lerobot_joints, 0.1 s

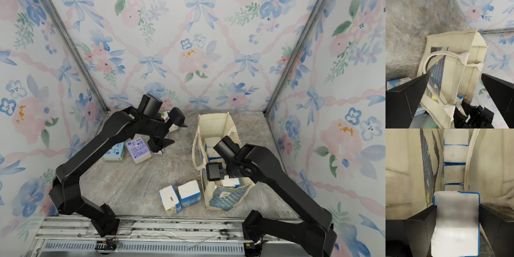R joints 47 64 80 -87 12 36, 164 -185 262, 37 8 -92, 16 -99 -2, 51. L joints -41 89 103 -58 14 -76, 282 10 334, 36 -63 -69, 34 -60 73, 86. Camera -126 -51 867, 63 1 -77, 3 -100 1
{"right_j1.pos": 47.1, "right_j2.pos": 64.5, "right_j3.pos": 80.1, "right_j4.pos": -86.8, "right_j5.pos": 12.5, "right_j6.pos": 36.1, "right_grip.pos": 60, "left_j1.pos": -40.5, "left_j2.pos": 89.3, "left_j3.pos": 102.5, "left_j4.pos": -58.1, "left_j5.pos": 14.1, "left_j6.pos": -76.2, "left_grip.pos": 100}

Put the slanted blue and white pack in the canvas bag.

{"right_j1.pos": 47.3, "right_j2.pos": 64.5, "right_j3.pos": 79.3, "right_j4.pos": -86.8, "right_j5.pos": 12.2, "right_j6.pos": 36.5, "right_grip.pos": 13, "left_j1.pos": -40.2, "left_j2.pos": 89.5, "left_j3.pos": 102.4, "left_j4.pos": -58.3, "left_j5.pos": 14.0, "left_j6.pos": -75.2, "left_grip.pos": 100}
